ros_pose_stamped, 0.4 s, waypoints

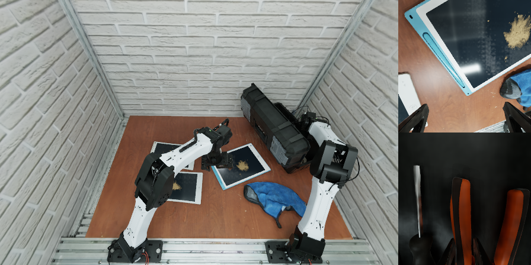R 494 -442 25, 23 7 -97, 27 -96 -1, 22. L 311 -32 93, -4 -26 -96, -7 -96 27, 91. Camera -53 65 800, 64 0 -77, 1 -100 1
right_pose: {position: {x: 0.4936, y: -0.4419, z: 0.0247}, orientation: {x: -0.984, y: -0.133, z: -0.118, w: 0.020}}
right_gripper: {position: 0.0221}
left_pose: {position: {x: 0.3115, y: -0.0316, z: 0.0932}, orientation: {x: 0.990, y: -0.039, z: -0.014, w: 0.134}}
left_gripper: {position: 0.0911}

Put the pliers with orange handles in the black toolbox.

right_pose: {position: {x: 0.4944, y: -0.4422, z: 0.0267}, orientation: {x: -0.984, y: -0.133, z: -0.119, w: 0.020}}
right_gripper: {position: 0.0000}
left_pose: {position: {x: 0.3112, y: -0.0314, z: 0.0932}, orientation: {x: 0.990, y: -0.039, z: -0.014, w: 0.134}}
left_gripper: {position: 0.0919}
